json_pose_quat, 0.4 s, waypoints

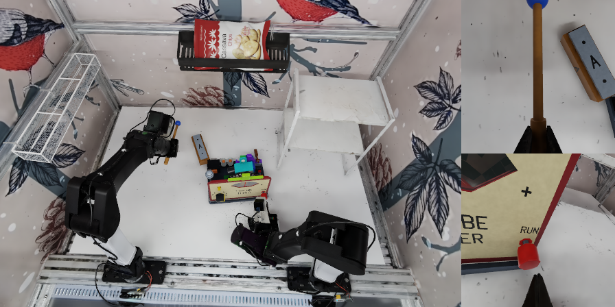R 231 -137 56, 94 -18 -28, -10 -95 28, 0. L 415 235 132, 47 -2 -88, -7 -100 -2, 14. Camera -108 -19 932, 54 2 -84, 4 -100 0
{"right": {"position": [0.231, -0.137, 0.056], "rotation": [0.144, 0.799, 0.045, 0.582], "gripper": 0.000}, "left": {"position": [0.415, 0.235, 0.132], "rotation": [0.000, -0.969, 0.034, -0.243], "gripper": 0.014}}

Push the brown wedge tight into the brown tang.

{"left": {"position": [0.380, 0.199, 0.125], "rotation": [-0.026, -0.966, 0.127, -0.225], "gripper": 0.000}}
